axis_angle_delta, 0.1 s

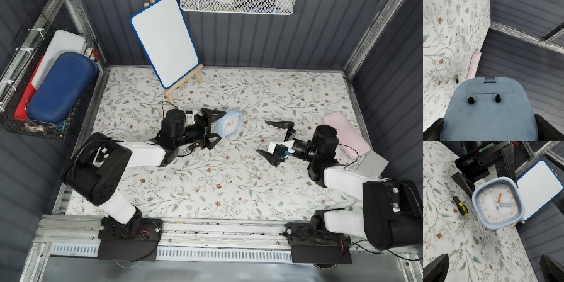R 273 -126 164, 44 88 -15, 67 -21 71, 93. L 318 18 163, 47 -86 -20, 35 -3 93, 88. Camera -169 45 885, 51 0 -86, 3 -100 1

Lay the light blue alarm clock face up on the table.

right position: -0.5 0.7 1.3; rotation: -0.03 -0.97 0.25 19.3; gripper: 9.3
left position: 0.0 0.0 0.0; gripper: 4.7
